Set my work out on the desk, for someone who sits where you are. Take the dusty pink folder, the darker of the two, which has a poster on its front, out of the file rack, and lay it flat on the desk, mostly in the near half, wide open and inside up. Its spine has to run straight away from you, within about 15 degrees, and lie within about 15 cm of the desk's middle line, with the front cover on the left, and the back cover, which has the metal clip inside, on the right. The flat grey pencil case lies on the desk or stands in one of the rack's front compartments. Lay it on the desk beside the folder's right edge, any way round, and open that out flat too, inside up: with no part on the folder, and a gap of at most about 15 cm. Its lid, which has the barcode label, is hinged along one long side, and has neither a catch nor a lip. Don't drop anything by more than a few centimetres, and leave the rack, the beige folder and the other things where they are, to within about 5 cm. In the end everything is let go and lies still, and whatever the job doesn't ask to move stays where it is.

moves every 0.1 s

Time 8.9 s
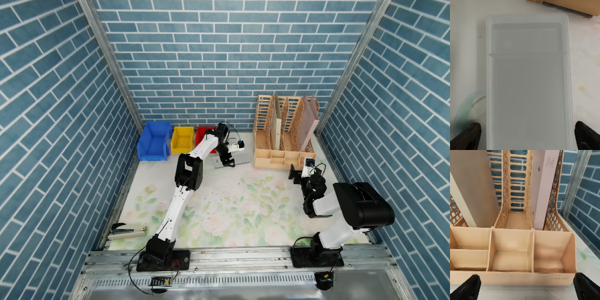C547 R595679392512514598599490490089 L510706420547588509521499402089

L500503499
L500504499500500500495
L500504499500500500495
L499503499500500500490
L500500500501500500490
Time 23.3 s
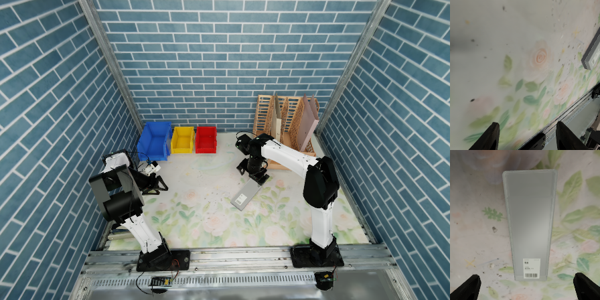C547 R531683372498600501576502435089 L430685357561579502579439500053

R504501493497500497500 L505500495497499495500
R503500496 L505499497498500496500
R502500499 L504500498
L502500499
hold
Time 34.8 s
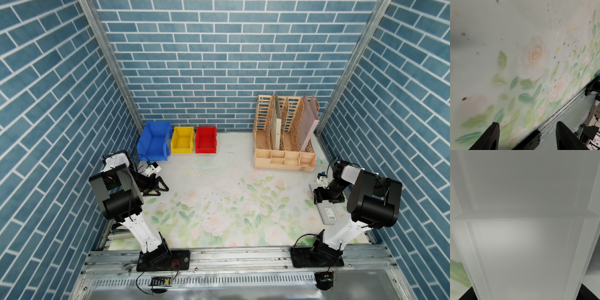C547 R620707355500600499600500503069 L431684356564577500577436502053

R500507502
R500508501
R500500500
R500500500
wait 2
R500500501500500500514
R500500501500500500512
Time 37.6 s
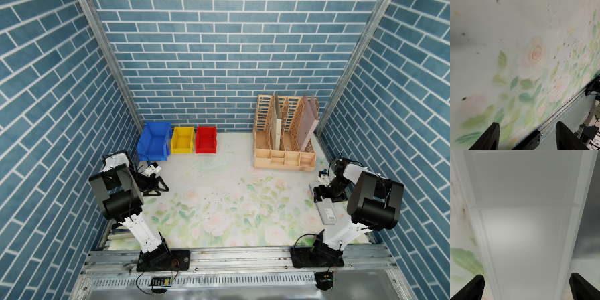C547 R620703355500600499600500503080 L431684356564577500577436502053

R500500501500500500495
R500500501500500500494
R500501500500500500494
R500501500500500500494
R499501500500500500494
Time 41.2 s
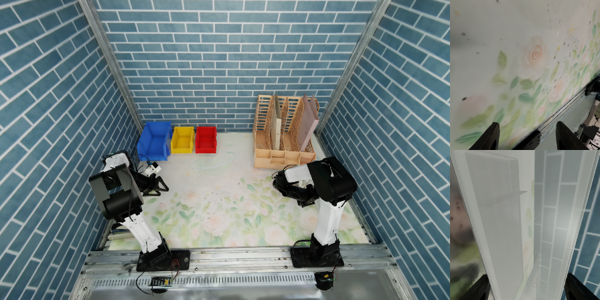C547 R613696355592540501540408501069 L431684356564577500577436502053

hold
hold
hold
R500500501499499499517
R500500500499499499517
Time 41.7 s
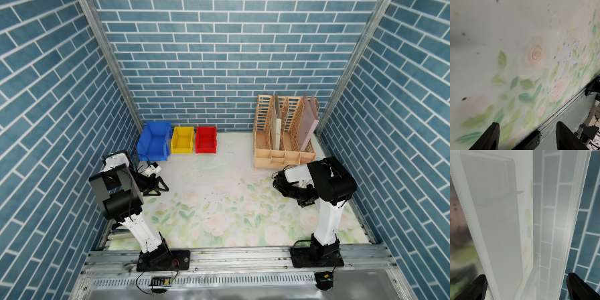C547 R613696355592539501539408500080 L431684356564577500577436502053

R500500500499499500510
hold
hold
hold
hold
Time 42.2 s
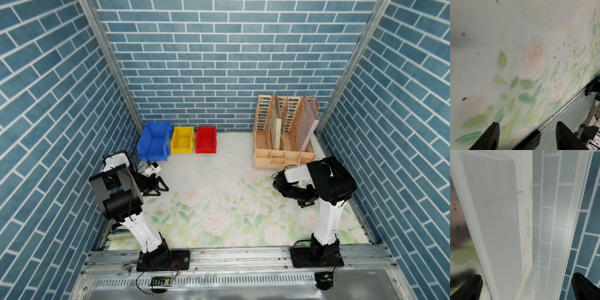C547 R613696355592539501539408501085 L431684356564577500577436502053

hold
R497498500500500509500
R494497500500500517500
R492496500501500524500
R492497501500501528500
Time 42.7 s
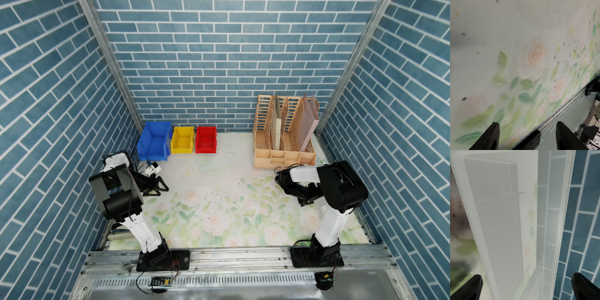C547 R613693355586551503551414500085 L431684356564577500577436502053

R494502500498500530500
R496505499497499531500
R497506500497498531500
R496506502498497532500
R492507504499496532500
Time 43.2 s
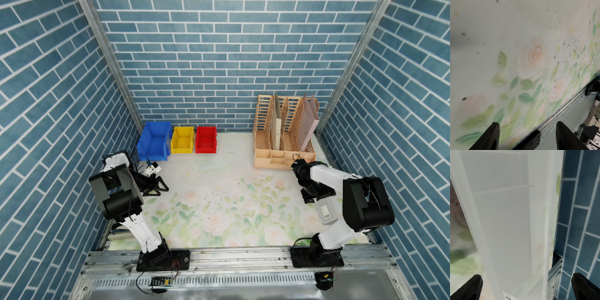C547 R615693354565576498576435500085 L431684356564577500577436502053

R488507506500495532500
R478506509502495530495
R470504511503496529495
R465496513505497521494
R465489512505498515494
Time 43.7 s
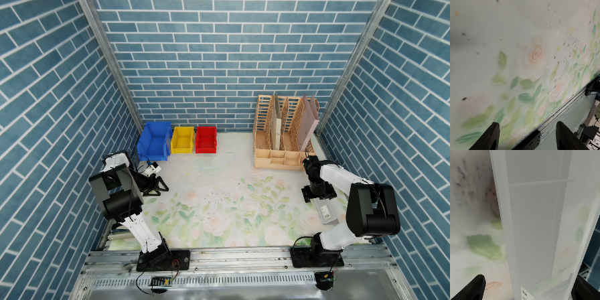C547 R610695353541591496591459503078 L431684356564577500577436502053

R465491510505499509494
R465495508505500507494
R467502506504502506494
R469506505504503505494
R470506505503504510494
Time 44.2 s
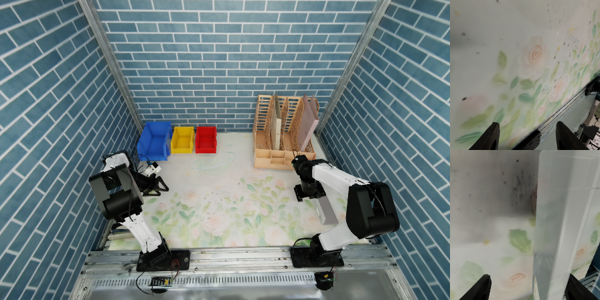C547 R600695354538593500592463506068 L431684356564577500577436502053

R469505504502504515494
R475488504503504522494
R479471505504503527494
R484457506505502529494
R486450507506500529500
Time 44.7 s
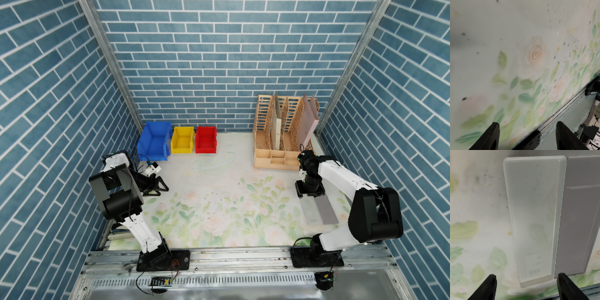C547 R595689355516599501599484500056 L431684356564577500577436502053

R485466502504497522500
R484482499501496515500
R486493498500496510500
R488494502501497507500
R490494505503498506500
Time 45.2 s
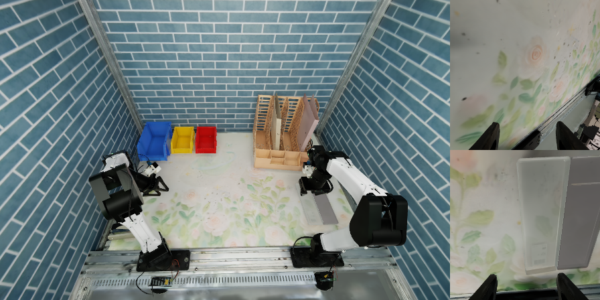C547 R593684354504600500600496501056 L431684356564577500577436502053

R491494506503499505500
R493494506503499504500
R495494505503499502500
R497496503
R499498502
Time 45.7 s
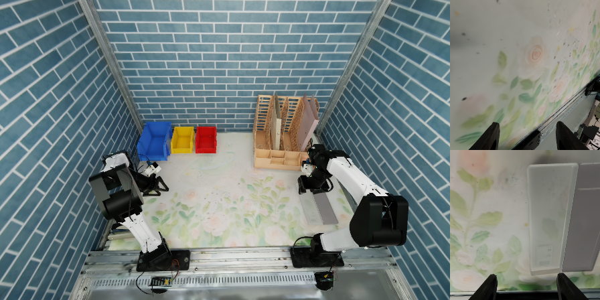C547 R592682355501600502600499502056 L431684356564577500577436502053

hold
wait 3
R502496508509501499500
R504492516517502499500
R506490522524502498506
R507492524525503498506
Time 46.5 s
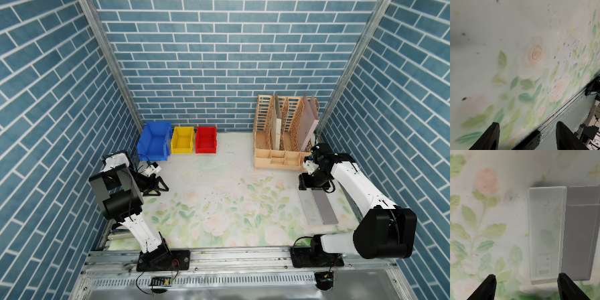C547 R591678359500598520600499502059 L431684356564577500577436502053

R508495526525503498507
R509495530525504498500
R510494531527504497505
R511491533528504497500
R511489534529505497505
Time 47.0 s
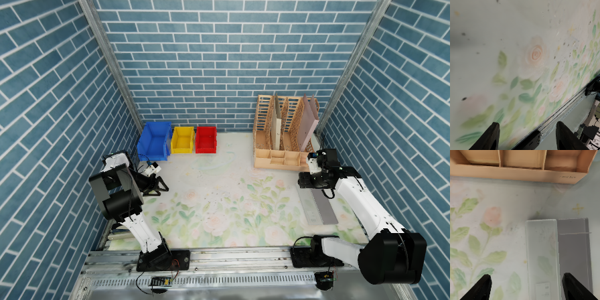C547 R592675366501587548600498500068 L431684356564577500577436502053

R512487536530505497500
R512486536531505497505
R513484536531505497500
R512481537532505497505
R512479537533505498500
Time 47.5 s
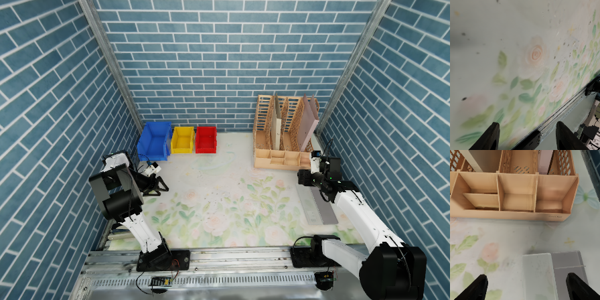C547 R594672375504568573600497497075 L431684356564577500577436502053

R512477536534505498505
R513474535535505498500
R513470535536505498506
R513468534536505498500
R511474527528505498500
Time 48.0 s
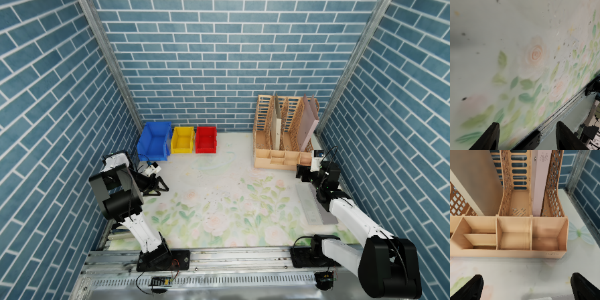C547 R597669385507541591600497494083 L431684356564577500577436502053

R510474522526505498500
R510474519525505499500
R509478517523504499500
R509483513520504499500
R508482510518504499505
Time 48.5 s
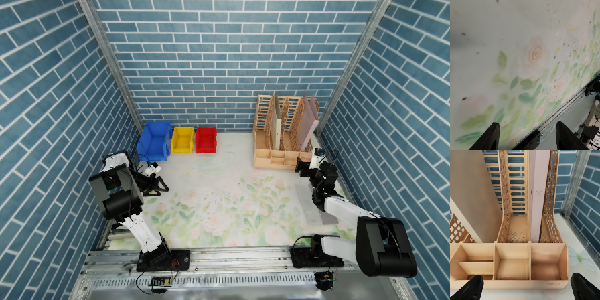C547 R598665392509521597600498492084 L431684356564577500577436502053

R509482508518504500505
R509484507517504500500
R509487507516504500500
R508489504513504500500
R508490500511503500500
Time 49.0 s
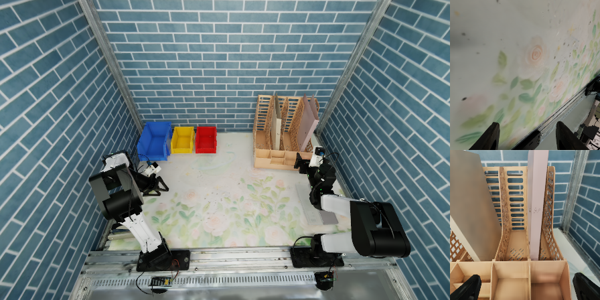C547 R598662396510508599600498490088 L431684356564577500577436502053

R507491497508503500500
R507495497506503501500
R506500497504503501500
R506501497503503501500
R505502497502502501500
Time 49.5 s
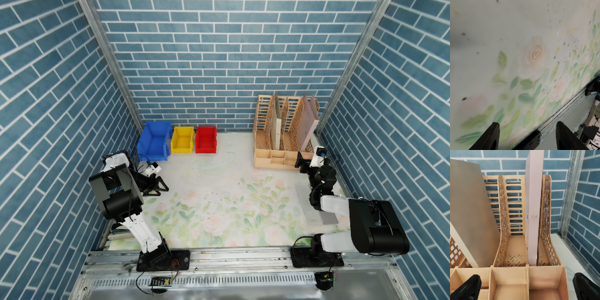C547 R599660396511503599599499489088 L431684356564577500577436502053

R504499498
R502497499
R501499500
hold
R500502500
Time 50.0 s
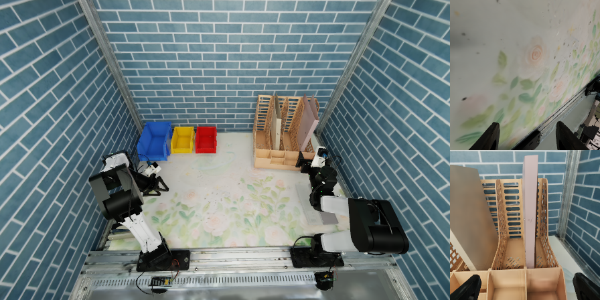C547 R600659395512501599599500488088 L431684356564577500577436502053

R500502500
R499502500
R499502500
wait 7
R504505514499500500495
R508508528500499500495
R509506536501499500494
R509494542505498500494
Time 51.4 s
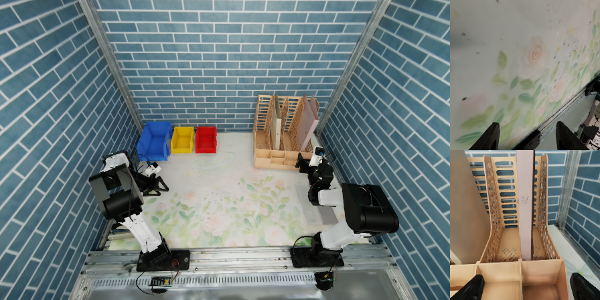C547 R603669402514509599599499486081 L431684356564577500577436502053

R507484543509497500494
R507483540509497500494
R506485539508497500494
R504485535507498500495
R503484534507498500500
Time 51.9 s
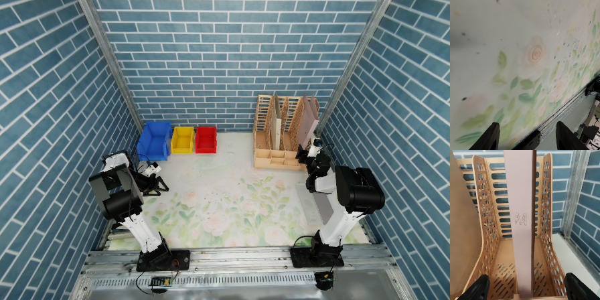C547 R606669417512506599599500488071 L431684356564577500577436502053

R502485523506498500500
R501487519505498500500
R501488518504499500500
R501489519504499500500
R501491518
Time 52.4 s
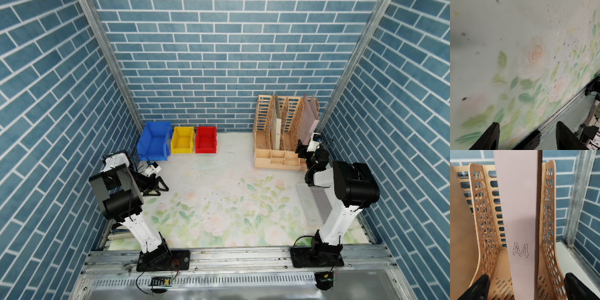C547 R606667424512503599599501488071 L431684356564577500577436502053

R501493515
R501494515
R501494514
R501494514
R500495511
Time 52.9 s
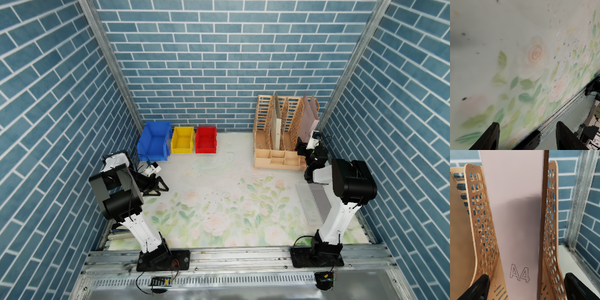C547 R607667427512503599599501488071 L431684356564577500577436502053

R500495509
R500495507
R500495507
R500494506
R499494506
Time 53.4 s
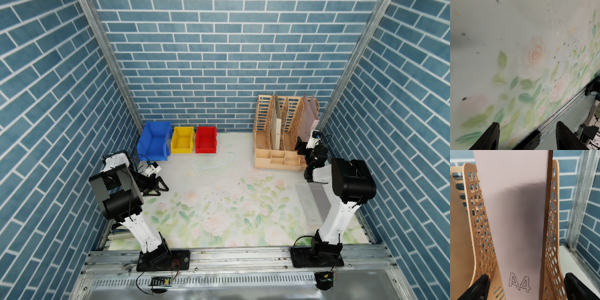C547 R607666429512502599599501488071 L431684356564577500577436502053

R499495505
R500497503
hold
hold
hold
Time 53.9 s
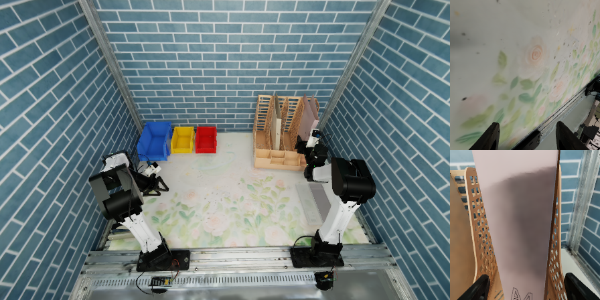C547 R607665430511501599599501489071 L431684356564577500577436502053

R500499500500500500460
R500500500500500500460
R500500500500500500460
R500500500500500500469
R500500500500500500479
